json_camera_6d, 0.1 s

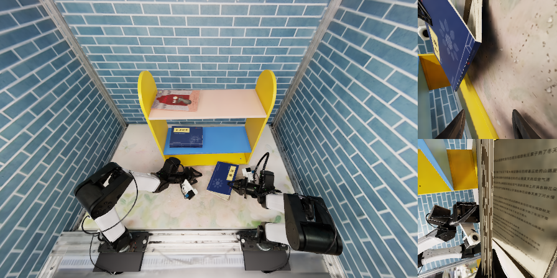R 110 235 740, -89 -9 45, 26 72 65, 2. L -63 218 797, 80 17 58, -49 73 47, 56. Camera 801, 1 -64 -77
{"right": {"position": [0.110, 0.235, 0.740], "rotation": [0.383, -0.689, 0.615, 0.257, 0.719, 0.646], "gripper": 0.002}, "left": {"position": [-0.063, 0.218, 0.797], "rotation": [0.345, 0.658, -0.669, -0.494, 0.733, 0.467], "gripper": 0.056}}

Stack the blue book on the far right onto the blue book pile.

{"right": {"position": [0.116, 0.231, 0.710], "rotation": [0.264, -0.730, 0.630, 0.297, 0.683, 0.667], "gripper": 0.000}, "left": {"position": [-0.041, 0.190, 0.765], "rotation": [0.157, 0.733, -0.662, -0.345, 0.669, 0.659], "gripper": 0.062}}
